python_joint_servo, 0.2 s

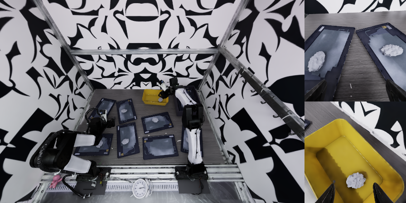R joints 8 136 122 -37 -25 -28, 588 -150 108, 48 50 -72, 71 -70 -1, 61. L joints -2 90 19 45 0 1, 374 295 52, 88 -3 -47, -4 -100 -2, 94. Camera -49 -55 801, 62 -1 -78, -1 -100 1
right.servo_j([0.146, 2.382, 2.121, -0.639, -0.438, -0.494])
right.gripper.move(0.061)
left.servo_j([-0.036, 1.573, 0.334, 0.785, 0.003, 0.024])
left.gripper.move(0.094)

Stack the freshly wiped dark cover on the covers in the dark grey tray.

right.servo_j([0.147, 2.331, 2.053, -0.598, -0.465, -0.504])
right.gripper.move(0.062)
